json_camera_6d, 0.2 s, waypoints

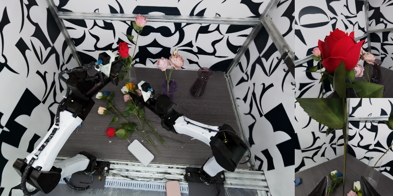R -64 -40 775, -74 -59 32, 67 -64 38, 49. L -101 -148 636, 67 -68 30, 74 65 -17, 3. Camera 928, 1 -54 -84
{"right": {"position": [-0.064, -0.040, 0.775], "rotation": [0.019, -0.498, -0.867, 0.669, -0.638, 0.381], "gripper": 0.049}, "left": {"position": [-0.101, -0.148, 0.636], "rotation": [0.081, -0.337, -0.938, 0.740, 0.651, -0.170], "gripper": 0.003}}

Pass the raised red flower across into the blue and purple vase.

{"right": {"position": [-0.077, -0.055, 0.777], "rotation": [0.035, -0.481, -0.876, 0.670, -0.639, 0.378], "gripper": 0.049}, "left": {"position": [-0.100, -0.148, 0.639], "rotation": [0.080, -0.346, -0.935, 0.742, 0.647, -0.176], "gripper": 0.000}}
